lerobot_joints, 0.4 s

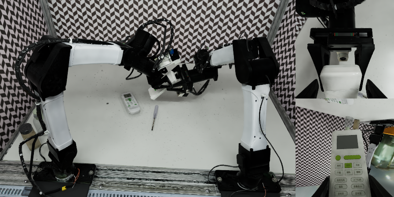R joints 15 115 79 -40 -80 89, 332 -40 164, -23 96 -17, -94 -26 -22, 54. L joints -41 95 74 -21 17 32, 323 -36 191, 33 -67 -66, -94 -25 -22, 70. Camera -393 4 707, 75 4 -66, 5 -100 0
{"right_j1.pos": 14.5, "right_j2.pos": 115.5, "right_j3.pos": 78.7, "right_j4.pos": -40.1, "right_j5.pos": -80.3, "right_j6.pos": 89.3, "right_grip.pos": 58, "left_j1.pos": -40.5, "left_j2.pos": 95.3, "left_j3.pos": 73.7, "left_j4.pos": -21.3, "left_j5.pos": 16.6, "left_j6.pos": 32.3, "left_grip.pos": 75}

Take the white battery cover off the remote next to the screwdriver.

{"right_j1.pos": 14.5, "right_j2.pos": 115.9, "right_j3.pos": 79.0, "right_j4.pos": -40.7, "right_j5.pos": -80.0, "right_j6.pos": 88.8, "right_grip.pos": 14, "left_j1.pos": -40.5, "left_j2.pos": 95.3, "left_j3.pos": 74.1, "left_j4.pos": -19.6, "left_j5.pos": 17.0, "left_j6.pos": 32.0, "left_grip.pos": 75}
